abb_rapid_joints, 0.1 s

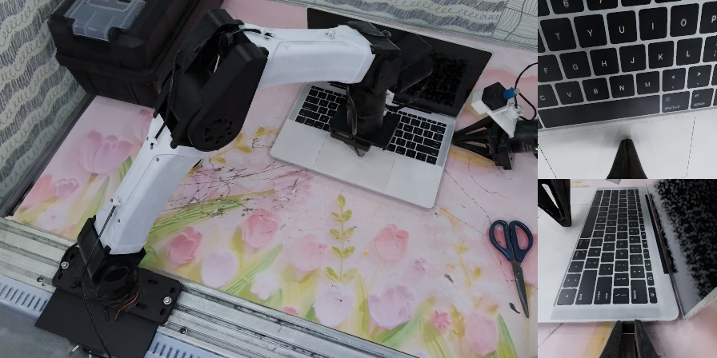R joints -3 135 92 -41 -60 -84, 449 -171 15, 7 86 -50, 100 -9 0, 13. L joints -41 132 108 -59 0 -30, 362 -3 24, 7 -8 -99, -18 -98 6, 0. Camera -135 -19 699, 49 20 -85, 33 -94 -3
T_ROB_R: MoveAbsJ [-2.5,135.0,92.0,-40.9,-59.7,-84.0], vmax, fine, tool0;
T_ROB_R: g_MoveTo 13.4;
T_ROB_L: MoveAbsJ [-41.3,132.4,108.5,-59.5,-0.3,-29.9], vmax, fine, tool0;
T_ROB_L: g_MoveTo 0.0;

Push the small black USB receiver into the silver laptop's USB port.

T_ROB_R: MoveAbsJ [-1.1,137.9,93.0,-39.4,-63.3,-84.7], vmax, fine, tool0;
T_ROB_R: g_MoveTo 0.0;
T_ROB_L: MoveAbsJ [-41.2,135.1,106.5,-57.3,-0.8,-29.8], vmax, fine, tool0;
